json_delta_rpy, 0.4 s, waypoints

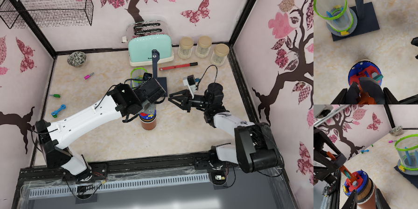R 259 -121 200, 28 96 -7, 83 -28 -48, 26. L 225 -6 233, 48 -15 -87, -31 -95 -1, 46. Camera -133 -28 915, 45 -3 -89, -8 -100 -1

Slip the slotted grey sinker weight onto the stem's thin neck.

{"right": {"position": {"x": -0.1, "y": 0.0, "z": 0.2}}, "left": {"position": {"x": 0.5, "y": -0.6, "z": -12.6}, "rotation": {"roll": 0.0, "pitch": -0.2, "yaw": -0.2}, "grip": 0.01}}
